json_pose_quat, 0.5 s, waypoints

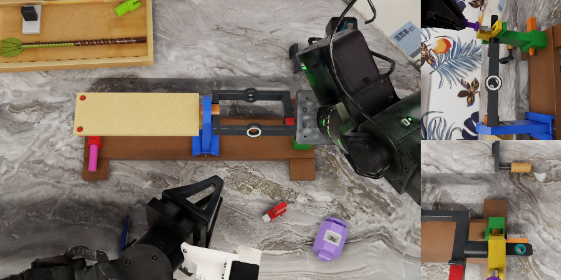R 299 -168 181, 53 2 -85, 2 -100 -1, 7. L 182 -26 170, 75 -60 -28, -36 -2 -93, 27. Camera -4 -6 834, 36 -2 -93, 1 -100 3
{"right": {"position": [0.299, -0.168, 0.181], "rotation": [0.008, -0.961, -0.008, -0.275], "gripper": 0.007}, "left": {"position": [0.182, -0.026, 0.170], "rotation": [0.192, -0.428, 0.675, -0.570], "gripper": 0.027}}

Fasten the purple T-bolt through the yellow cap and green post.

{"right": {"position": [0.297, -0.170, 0.175], "rotation": [0.005, -0.963, -0.006, -0.268], "gripper": 0.001}, "left": {"rotation": [0.190, -0.429, 0.674, -0.571], "gripper": 0.028}}
